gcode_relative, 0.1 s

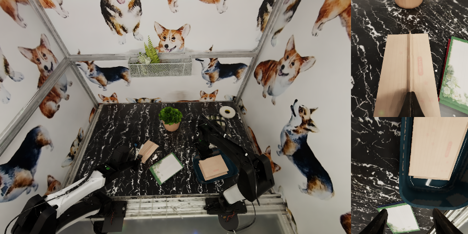R 232 -194 132, 3 -1 -100, -94 -33 -2, 64. L 246 149 79, 60 -41 -69, -56 -83 0, 2. Camera -128 -49 884, 64 -1 -77, -3 -100 -1

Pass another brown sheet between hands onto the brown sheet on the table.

T1 G91 G1 X-0.5 Y-26.8 Z-3.7 A0.0 B-0.3 C-1.7 S65.0
T2 G91 G1 X10.4 Y21.4 Z-5.5 A0.0 B-0.2 C5.5 S0.0
